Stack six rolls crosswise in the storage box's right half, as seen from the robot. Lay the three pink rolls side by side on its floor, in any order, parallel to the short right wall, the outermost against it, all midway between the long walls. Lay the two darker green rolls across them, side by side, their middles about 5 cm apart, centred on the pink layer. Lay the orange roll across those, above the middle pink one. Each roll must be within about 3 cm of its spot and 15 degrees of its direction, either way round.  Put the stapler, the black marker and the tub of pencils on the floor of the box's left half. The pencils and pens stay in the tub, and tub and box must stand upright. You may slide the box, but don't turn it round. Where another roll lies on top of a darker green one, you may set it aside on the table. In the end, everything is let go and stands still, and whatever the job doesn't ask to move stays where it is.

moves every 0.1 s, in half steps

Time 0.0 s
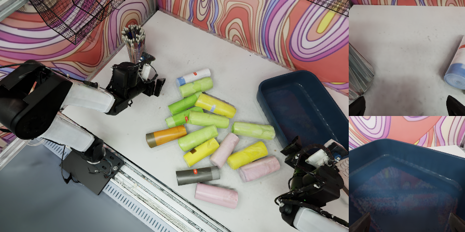C567 R611656291556532577580506440092 L480663368545550574585500448093

L515484485495512504467
L529466467492524508467
L555458432478546521483
L574458406466566533500
L571480374453578552500
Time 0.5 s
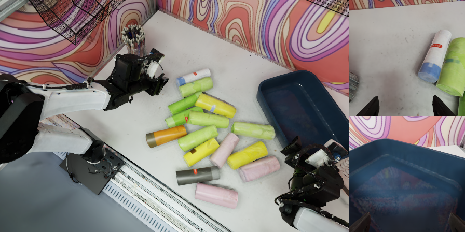C567 R611656291556532577580506440092 L490654360556558560572503430060

L551508350442584567500
L534512340445584577500
L524502343452582578500
L525488355462580576500
L526472368471578572500
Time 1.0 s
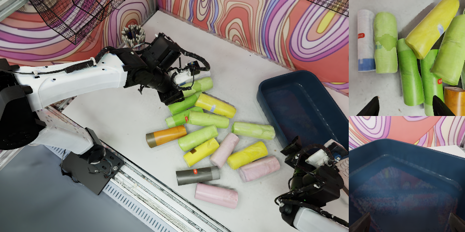C567 R611656291556532577580506440092 L506647336545588515525503403060

L535468388482572563500
L543466404489566555500
L535494432496548539500
L531518456499532527500
L504536474497516519500
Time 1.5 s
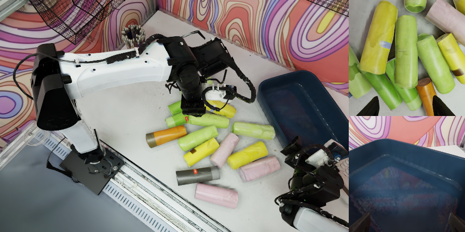C567 R611656291556532577580506440092 L520644320526596498488501401060

L498536490498506514500
L497520497499502507500
L495510498
L496508500
L495508498
L495508498
L495508498
L494508501
L495508498
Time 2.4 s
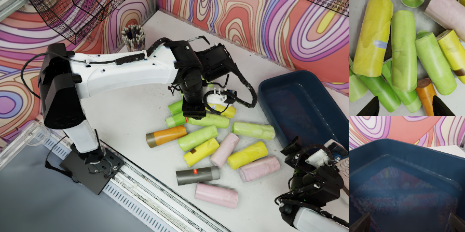C567 R611656291556532577580506440092 L520647320523597497487500401060

L495506498
L497504497
hold
hold
L515516504505500498500
L534532507511500495500
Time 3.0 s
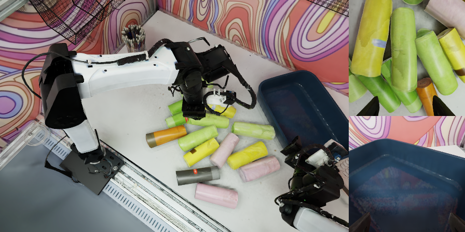C567 R611656291556532577580506440092 L520649320522598498487501401060

L545556508516500497500
L554570509519500498500
L543564509516498497500
L534554511511496495500
L525542513506494493500
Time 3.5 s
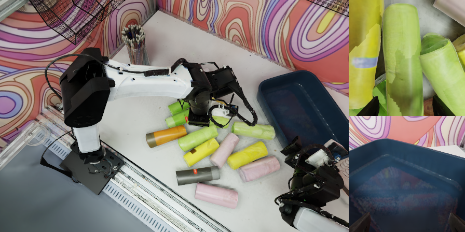C567 R611656291556532577580506440092 L524663320518598504483507402060

L525538511503494492500
L518532507502496495500
L511526504501496497500
L511510504
L511502504500496496500
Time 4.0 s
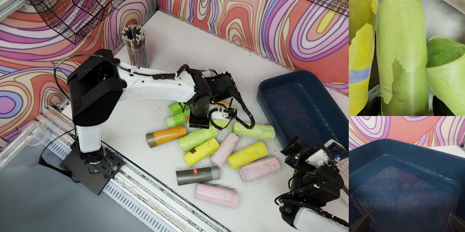C567 R611656291556532577580506440092 L525669320517598505484507402060

L511498504500496496500
L511498504500496496500
L510498502
L510498502
L510498502
L507498501
L504498500
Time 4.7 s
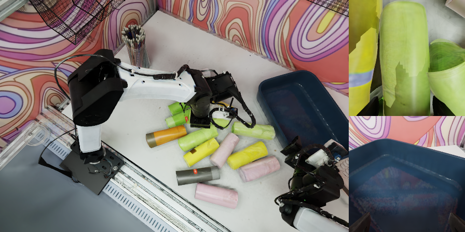C567 R611656291556532577580506440092 L526669321518598505485508401060

L503498501
hold
hold
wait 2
L502498499500500500460
L502498499500500500460
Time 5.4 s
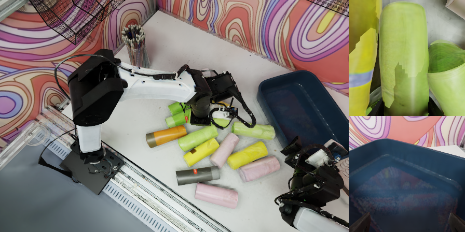C567 R611656291556532577580506440092 L526669321519598505485508401041

L503498501500500500460
L501498502500500500461
L504476500502500499461
L507454497502500499461
L513412494
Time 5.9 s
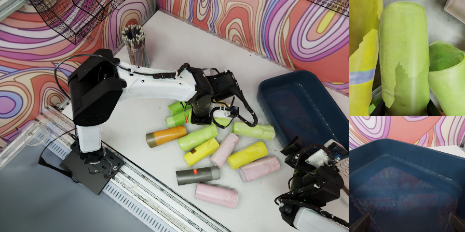C567 R611656291556532577580506440092 L527666321519598505486508401039

L513380490501500502490
L511376491
L502390490501500502490
L483440490499498507490
L474476490498498510490
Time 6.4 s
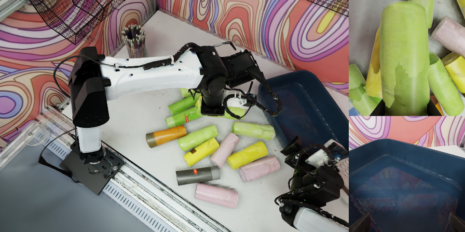C567 R611656291556532577580506440092 L533647320522597506486509401039

L474494492498500510490
L485492496
L492490497
L495488498
L497488499
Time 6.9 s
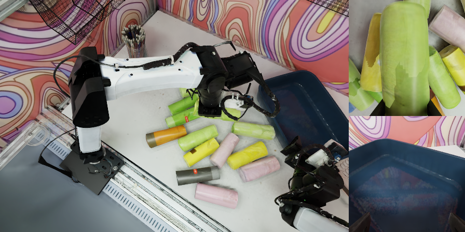C567 R611656291556532577580506440092 L530648319518598504486507401039

L500488500
L503490501
L503490501
L503492501
L500494500
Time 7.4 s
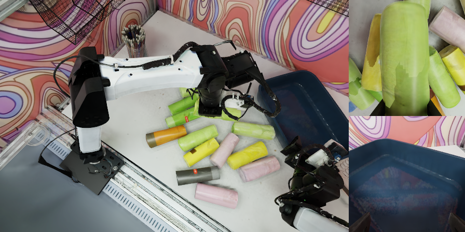C567 R611656291556532577580506440092 L530647319518598505486507401039

L500494500
L500494500
L500494500
L500494500
L500494500
L500496500
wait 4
L483480512503486492490
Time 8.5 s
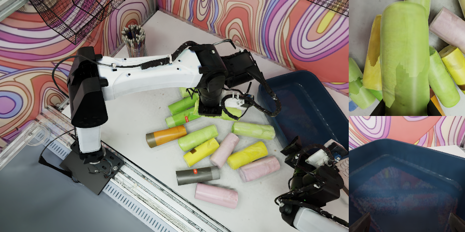C567 R611656291556532577580506440092 L530646319519598505486508401039

L467460524503472483490
L431444542503446477490
L409440560503424472490
L398464576502406471490
L398488581503396472490
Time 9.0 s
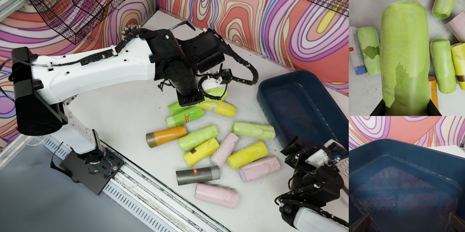C567 R611656291556532577580506440092 L513634326530594517522510403039

L402518581503396472490
L407534585507396473490
L408556589512398473490
L411566590516402471490
L416584588519410474490
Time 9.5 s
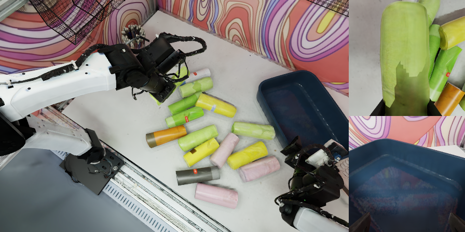C567 R611656291556532577580506440092 L491643339524589538574508434039

L420594586520416476490
L434608578518430481490
L444614571516444486490
L466606557514462492490
L480600544509478496490
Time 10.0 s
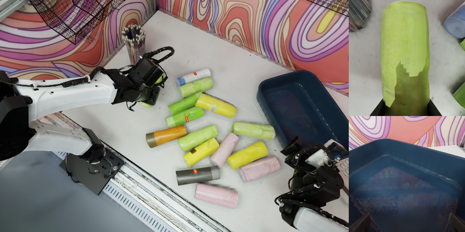C567 R611656291556532577580506440092 L477665348512587548593507464039

L490582531506488499490
L489568525504492500490
L490552517503494501490
L484548509500494504490
L476550495495496509490
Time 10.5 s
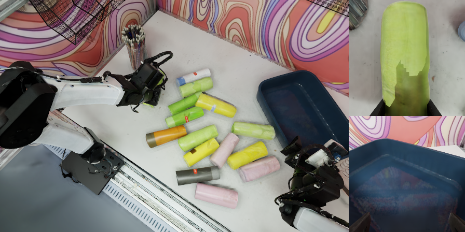C567 R611656291556532577580506440092 L477671352513585551594505467039

L471550489491496510490
L473540488491496510523
L476532491493496510523
L475532489493496510520
L476530491493496510500
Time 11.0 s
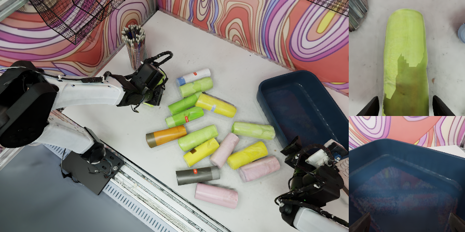C567 R611656291556532577580506440092 L478672352513584552594505468060

L476530491493496510500
L476532491493496510500
L476530491493496510500
L476530491493496510500
L478528490494496507500
L484520494496496506500
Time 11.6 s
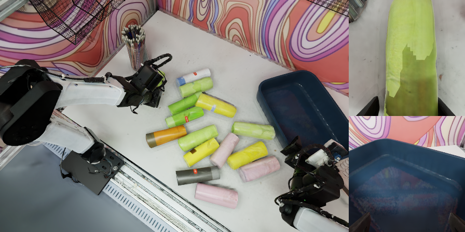C567 R611656291556532577580506440092 L475675351510586550594507468060

L493508499
L499500503
L500498504
L502498504
L502498504
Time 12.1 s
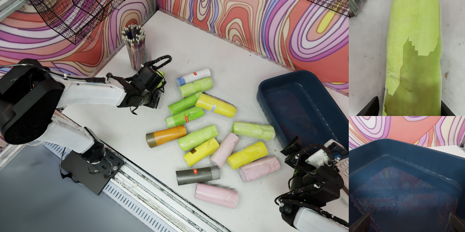C567 R611656291556532577580506440092 L474676351508587549595509469060

L503498501
L503498501
hold
hold
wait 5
L504474498501502497500
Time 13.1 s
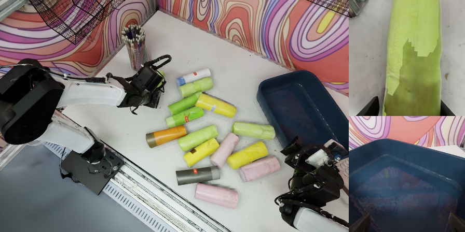C567 R611656291556532577580506440092 L474676351508586550595508470060

L505450496505502496500
L502416484501502497500
L501392473500502500500
L512400462492518506500
L517426449482532514500
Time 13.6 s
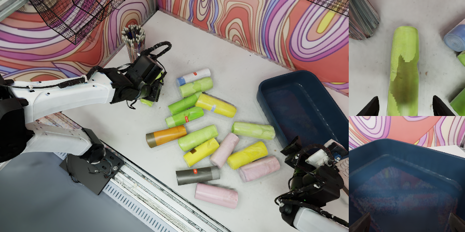C567 R611656291556532577580506440092 L478658350514584553594505467060

L538458444474558520515
L564472441472580521515
L582482444472594521508
L589486445473600519500
L588486448474600520500
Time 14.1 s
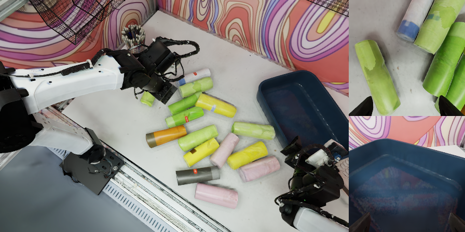C567 R611656291556532577580506440092 L492651344524591534570508429075

L587482450476600520500
L587480450478600521500
L582480448479602522500
L577482446478602525500
L572482446480600529500
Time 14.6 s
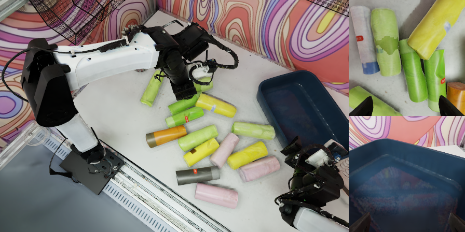C567 R611656291556532577580506440092 L512646341525596512519507402075

L568482446482598528500
L565480445483598530500
L564486452485588526500
L565494458488578523500
L547518464489558516500
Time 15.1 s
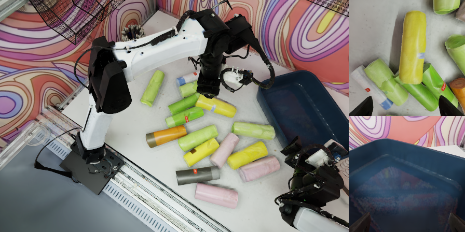C567 R611656291556532577580506440092 L533643339517598502468507405075

L536538467491540510500
L508544468489524509500
L496538471488514508500
L494526476489508505500
L494520476489506505500
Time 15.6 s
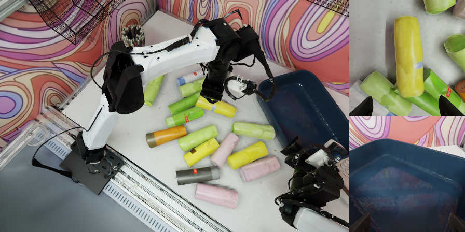C567 R611656291556532577580506440092 L536649337513599499458504409075

L497508479490506502500
L497506479490506502500
L497506479490506502500
L499506478490506502500
L497506479490506502500
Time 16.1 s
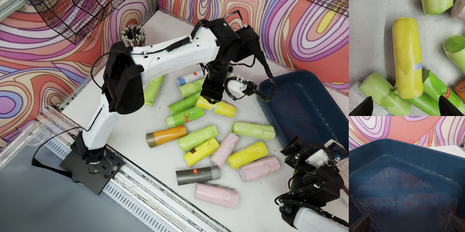C567 R611656291556532577580506440092 L536649336513599497457503410075

L497506484493504503500
L498506490495502502500
L496504495
hold
hold
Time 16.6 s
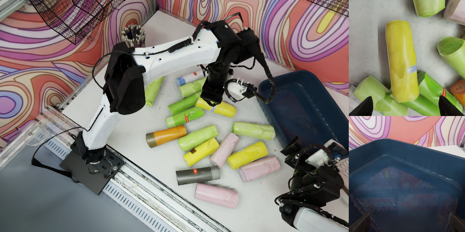C567 R611656291556532577580506440092 L536650334512599494456500410075

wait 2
L526512508508496488500
L550524515515492476500
L555554511518486477500
L556562508520482476500
L543552509518484481500
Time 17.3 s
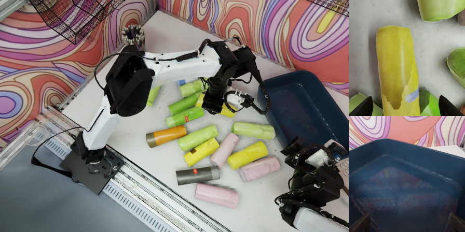C567 R611656291556532577580506440092 L539664332513599497458502409075

L533544514513486485500
L525528517510490489500
L515526515508492494500
L508520512505494498500
L502518510504494500500
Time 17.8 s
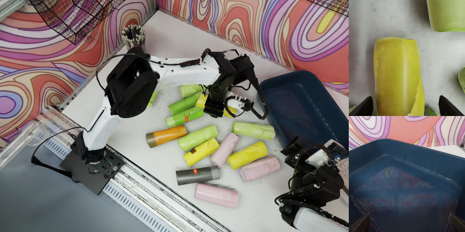C567 R611656291556532577580506440092 L541669332517599499461506408075

L500514509504494500500
L500510509504494500500
L500510509504494500500
L502506510504494500500
L502508510504494500460
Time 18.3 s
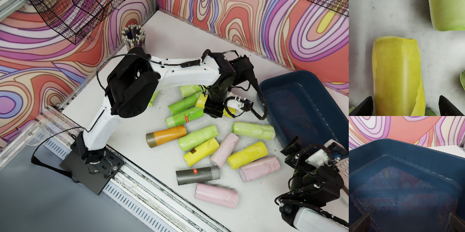C567 R611656291556532577580506440092 L541670332517599500461507408066

L501508508504494500460
L501506506502496499460
L499506503501498502460
L498504501501500502462
L498502501501500502462
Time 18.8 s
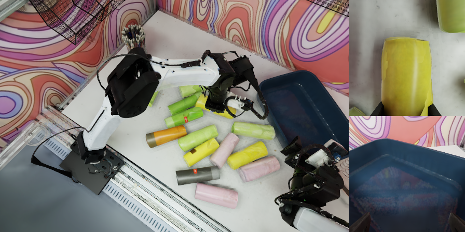C567 R611656291556532577580506440092 L541671333517598501463508407038

L502482499500500500462
L503460497
L509416490
L512374484499500503490
L519366483499502498490
L511380480
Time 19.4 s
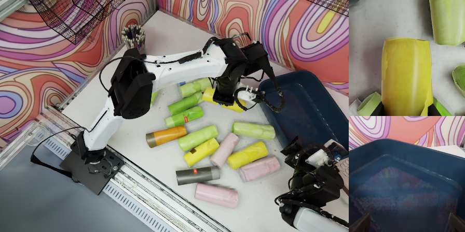C567 R611656291556532577580506440092 L547654333520598504464511407038

L489434481496502506490
L479476483495500509490
L478496486495500509490
L486494489496500506490
L494488492
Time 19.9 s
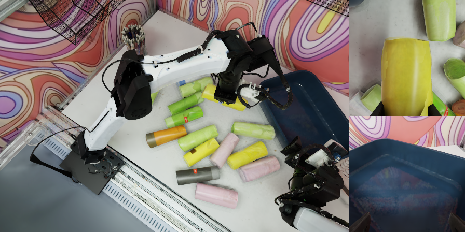C567 R611656291556532577580506440092 L545650332516599503464508407038

L499486492
L502484495
L505482496
L504486498
L504488498
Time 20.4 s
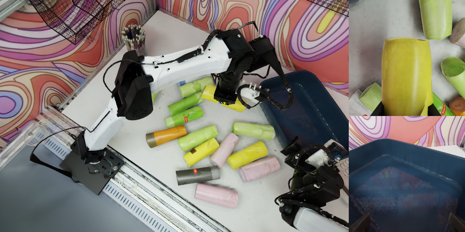C567 R611656291556532577580506440092 L544649331515599502464508407038

L504492498
L502494499
L502494499
L502494499
L502494499
L502496499
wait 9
L502488530501488488490
L507480560502476479490
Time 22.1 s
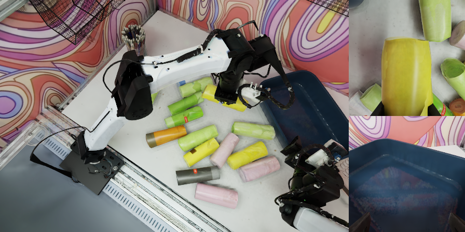C567 R611656291556532577580506440092 L545649331517598502465508407038

L497472606502454471490
L484464652502434464490
L465472673503418463490
L457480674503412463490
L445494662506412464490
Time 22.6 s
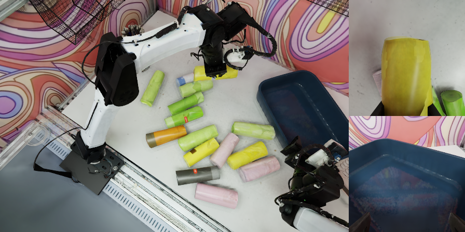C567 R611656291556532577580506440092 L537646359531594513510510401038

L439498658510414463490
L423506652515414465490
L414506652519414465490
L407518640523418468490
L403526631524420470490
